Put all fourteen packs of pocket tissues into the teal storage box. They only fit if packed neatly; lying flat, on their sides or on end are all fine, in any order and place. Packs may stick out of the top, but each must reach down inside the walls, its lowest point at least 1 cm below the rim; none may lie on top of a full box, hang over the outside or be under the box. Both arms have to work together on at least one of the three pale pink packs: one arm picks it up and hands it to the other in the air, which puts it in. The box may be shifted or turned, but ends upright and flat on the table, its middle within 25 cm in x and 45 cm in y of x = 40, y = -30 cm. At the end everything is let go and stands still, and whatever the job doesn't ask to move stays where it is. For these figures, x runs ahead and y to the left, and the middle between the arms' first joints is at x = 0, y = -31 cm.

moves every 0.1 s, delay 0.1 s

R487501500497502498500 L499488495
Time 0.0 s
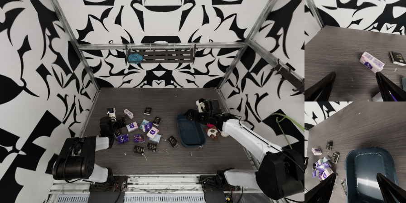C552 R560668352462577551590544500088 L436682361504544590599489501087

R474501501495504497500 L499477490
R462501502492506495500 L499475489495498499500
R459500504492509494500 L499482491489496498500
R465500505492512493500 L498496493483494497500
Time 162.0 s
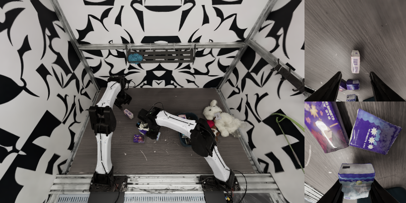C552 R500689329501600499536500593042 L446675378500600502563499578060

R520447502500519500490 L504503495
R529451507501520501490 L503503495
R538455514502521502490 L503503496
R542462515502521503490 L503503497
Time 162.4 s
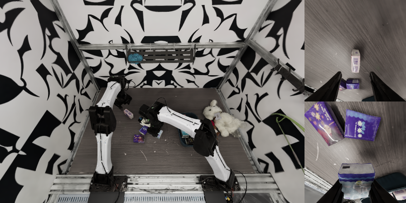C552 R505679330503600498549501587042 L447675377500600501562499578060

R544470516502521502490 L502503499
R543477515502520502490
R539482514502519502490
R540483515502519503490
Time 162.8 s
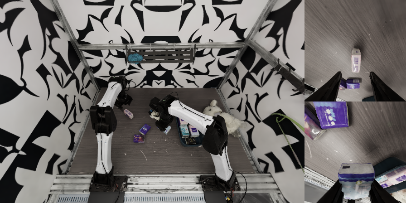C552 R519675335503600497565500576042 L447676377501600499562501578060

R539483518504520503490 L499498501
R536482518504519504490
R537482519505519504490
R537483519505519504490
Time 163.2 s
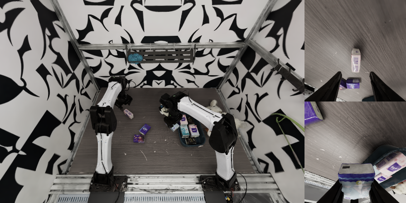C552 R532674340504600495578500562042 L448676377501600499562501578060

R536484518505518503490
R537484519505519503490
R538485518505519503490
R537485517505518503490
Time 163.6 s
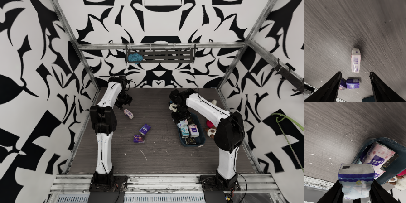C552 R544674346503600495588500547042 L448676377501600499562500578060

R538485517505519503490
R536486518505518503490
R532487515505517502490
R527489513505515502490
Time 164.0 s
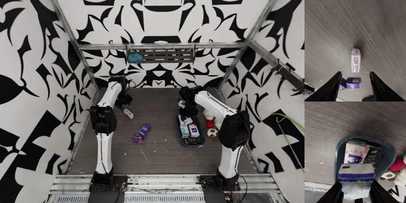C552 R556674352502600495595500530042 L448676377501600499562500578060

R522491510504512502490
R518492509504511502490
R516493508504509502490
R511493506504507502490
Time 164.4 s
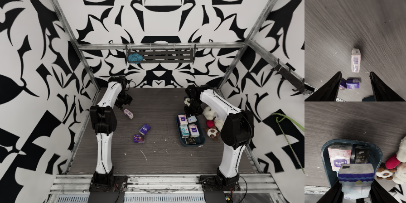C552 R563674355501600496598500519042 L448676377501600499562500578060

R508495504503506502490
R506496504503506502490
R506497504503507502490
R506499504503507501490
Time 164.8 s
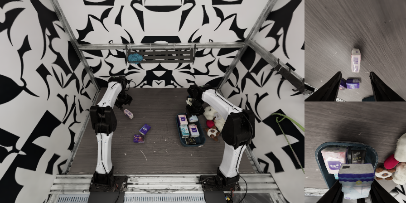C552 R566675356501600496599500515042 L448676377501600499562500578060

R506500504503507501490
R505499504503506501490
R504497503503505501490
R503495503503504501490
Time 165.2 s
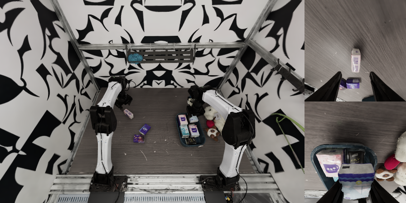C552 R567677356501600497599500511042 L448676377501600499562500578060

R502494502503504501490
R502494502503503501490
R502494502502503501490
R502493502502502501490
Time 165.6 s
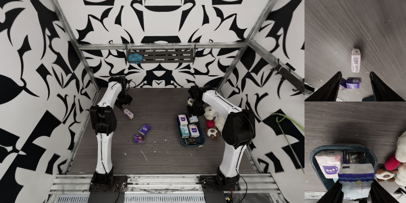C552 R567678357501600497600500510042 L448676377501600499562500578060

R502492502502502501490
R500493501
R499493501
R499494501
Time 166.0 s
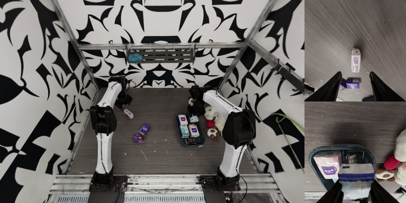C552 R568678357501600497600500508042 L448676377501600499562500578060

R499496501
R499498501
hold
hold
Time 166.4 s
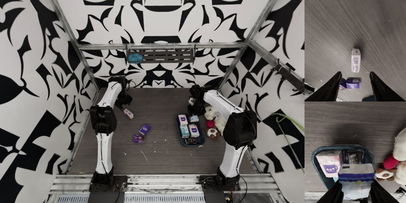C552 R568676357500600499600500507042 L448676377501600499562500578060

R498509503501500500490 L501514500501501501500
R497519504 L501528501
R497528504502500501490 L500536501
R498534502 L501532506504502501500
R498532502 L501522510506502500500
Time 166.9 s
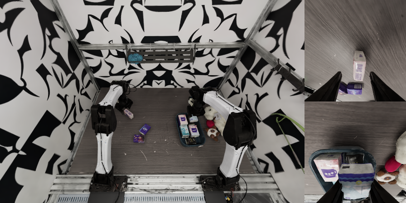C552 R568679358500600500600500507042 L447684374500600494562504578060

R498528504 L501517510506502500500
R498525503 L501508509506501500490
R498524500 L501504506504501500490
R499520499 L501500504503501500484
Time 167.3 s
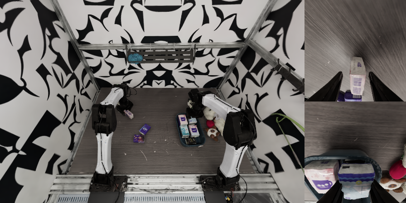C552 R568685358499600503600501507042 L447692376500600497563502578054

R499518498 L501498503503501500489
R499516497 L501498502502501501493
R499516496497500499490 L501498501
R500516496496500499490 L501498500
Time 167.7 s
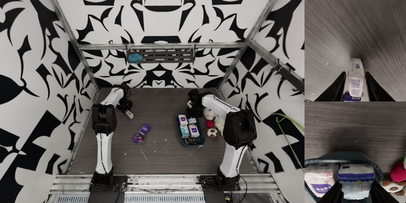C552 R568686359499600504600501507042 L447692377500600498563501578041

R500516496496500499490
R500514496497500499514 L501497500501501500472
R500511496497500499513 L500496501501501500472
R500505498499500500509 L500497501501500500484
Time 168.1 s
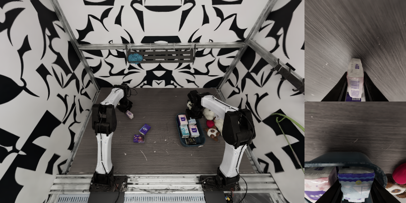C552 R568689358500600502600500507049 L447692377500600499563501577024

L500499500500500500493
L500499500500500500493
L500500500500500500493
hold
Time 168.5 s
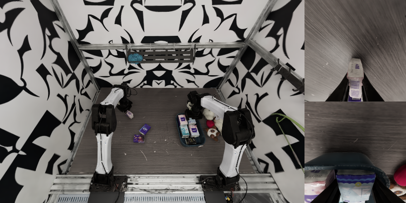C552 R568690358500600501600500507054 L447692377500600499564501577020

hold
R500488499 L500487500
R500475500 L500475500
R499461500500500504500 L500460500502502496490
R499451501500500508500 L501451499504504492490
R495452497500500515500 L505453494505507486490
R493454492499500520500 L511458491506509480490
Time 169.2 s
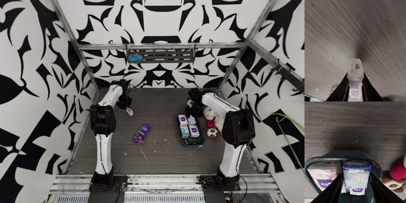C552 R567683359496600500600504506054 L449681378503600504566496575020

R485459488500499524500 L516467489507510477490
R477461488501498526500 L522476486507511475490
R470464489502497527500 L530483486508512474490
R468467487501497527500 L534485490511512473490
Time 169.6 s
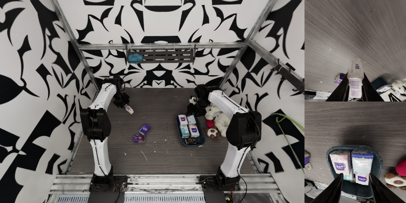C552 R564675357476597499597524503054 L452670373521597509570478568019

R468471486501498528500 L536484493513512473490
R469473486501498528500 L536483495514511472490
R468472489502499529500 L536482497514511472490
R467470492504499529500 L537483497514512471490
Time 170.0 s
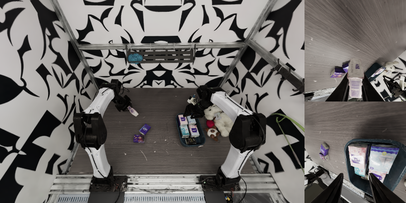C552 R556671353453588495588547502054 L461667366544589513570458558020

R467470493504500529500 L537483496515512471490
R467469493504500530500 L538482495515512471490
R467469493505501530510 L538480494515512471490
R466468494505501530510 L538477495516512471490
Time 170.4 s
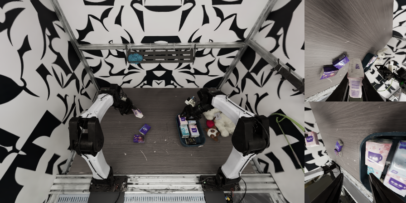C552 R548668349433574495574567500056 L470665362564575516562437547020

R466467494505501530505 L539477494516513471490
R465465496506500530500 L541476492516514470490
R465465494505499531500 L541475492516514470490
R464465494506499531500 L540474491516513470490
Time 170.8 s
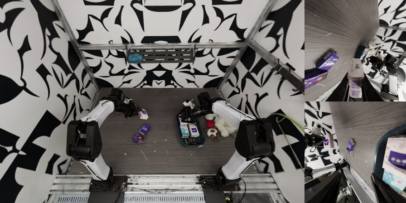C552 R540665346417556497556583496063 L480663358581557516550420533020

R465463494506499531500 L538472490516513469490
R467462496507499531500 L536471490516513470490
R475462500508499524500 L526472496513511476490
R478462502509499522500 L523472497513510478490
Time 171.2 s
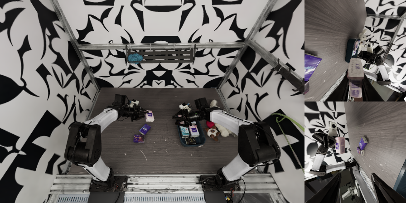C552 R531664341406535498535593492063 L491661353593535513532408521020

R480462502509499521500 L521473496512510480490
R481464498509498520500 L520478492511510481490
R484465499509498517500 L517479493510510484490
R487465501511498515500 L513480495509509486490
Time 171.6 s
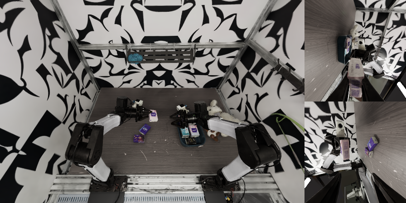C552 R526661341402519500519598491063 L497657351598519510518402512020

R489470500510498513500 L511485496508508488490
R490477498508498511500 L510492495505508490490
R490482497506498510500 L510496494504508491490
R490482497506498510500 L509496494505507492490
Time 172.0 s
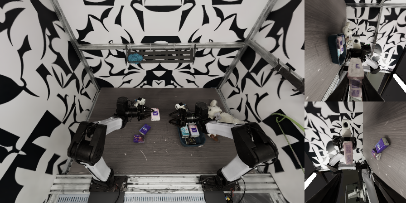C552 R523656341400510500510599494063 L500653351599510507509401506020

R491482496507498510500 L509497493505507492490
R493483497507499508500 L506498494504506494490
R496484498508499506500 L503499495504505496490
R498485499508500504500 L501500496503504498490
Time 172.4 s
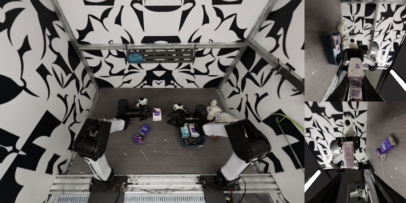C552 R521655340400502499502600493063 L502651350600502504502400503020

R498489500507500503500 L501503496502504499490
R498491500506500502500 L501505496501504499490
R498492500505500502500 L501506497501504499490
R499494499504500501500 L500506497
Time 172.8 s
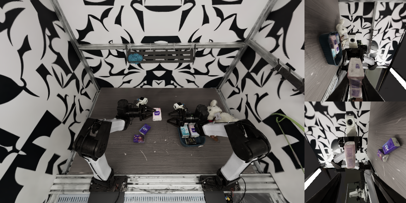C552 R521653340400500499500600496063 L503650350600501503501400501020

R499496500503500501500 L500505498
R499497500
R500498500
hold
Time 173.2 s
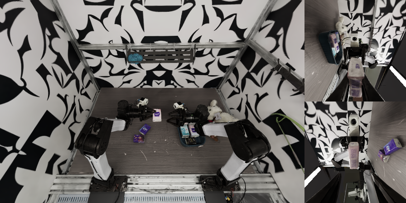C552 R521652340400500499500600499063 L503651349600500500500400500020

hold
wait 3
R488498503501500500500
R476497505502500500500
R468497506
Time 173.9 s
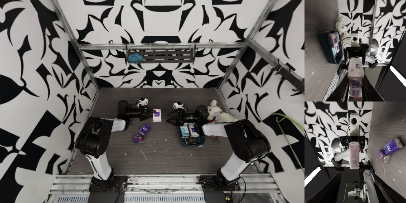C552 R519652339400499498499600500063 L503652349600500500500400500020

R468500507
R475503508500503499500
R480503509500504499500
R488502509500504499496
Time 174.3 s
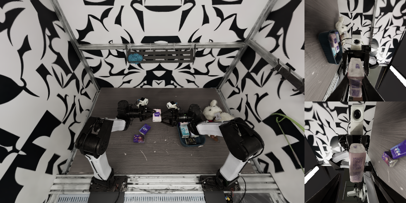C552 R509651339400499495499600501063 L503652349600500500500400500020

R494502509500504499500
R498502508500503499500
R498502507
R498502506
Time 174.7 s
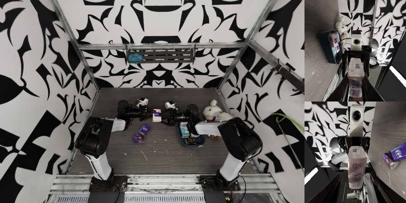C552 R507651339400500497499600501060 L503652349600500500500400500020

R499501506
R499501505500502500486
R499501503500501500486
R500501501500500500492
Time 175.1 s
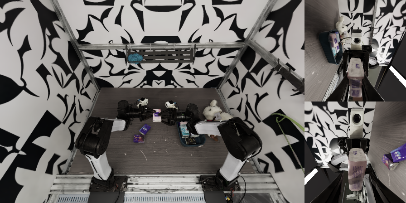C552 R507651341400500498500600501050 L503652349600500500500400501020

hold
hold
hold
R500499500500500500467
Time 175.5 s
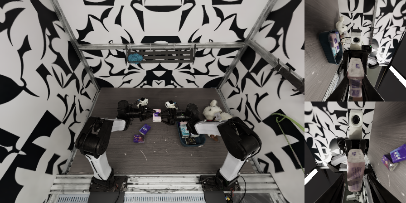C552 R507651341400500499500600501046 L503652349600500500500400501020

R500499500500500500467
R500500500500500500482
R500500500500500500493
R500500499500500500493
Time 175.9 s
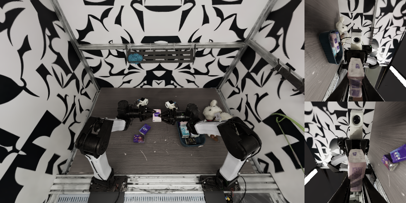C552 R507651341400500499500600501020 L503652349600500500500400500020

R500500499500500500493
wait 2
L500499500499500500531
L500499500499500500531
L500499500500500500521
